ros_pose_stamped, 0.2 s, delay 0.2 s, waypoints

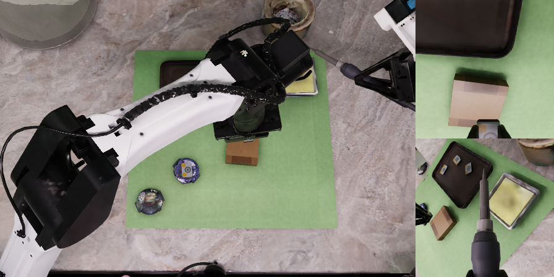R 350 -240 124, 17 76 -62, 61 -58 -55, 18. L 281 -53 68, 5 -9 -99, 12 -99 10, 17. Camera 0 5 859, 32 1 -95, 0 -100 -1
right_pose: {position: {x: 0.3503, y: -0.2397, z: 0.1239}, orientation: {x: -0.863, y: -0.258, z: -0.213, w: 0.380}}
right_gripper: {position: 0.0180}
left_pose: {position: {x: 0.2805, y: -0.0533, z: 0.0680}, orientation: {x: 0.997, y: 0.064, z: 0.023, w: 0.048}}
left_gripper: {position: 0.0170}

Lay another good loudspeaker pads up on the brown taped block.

right_pose: {position: {x: 0.3505, y: -0.2401, z: 0.1243}, orientation: {x: -0.863, y: -0.260, z: -0.214, w: 0.376}}
right_gripper: {position: 0.0000}
left_pose: {position: {x: 0.2715, y: -0.0386, z: 0.0339}, orientation: {x: 0.997, y: 0.075, z: -0.004, w: -0.004}}
left_gripper: {position: 0.0095}
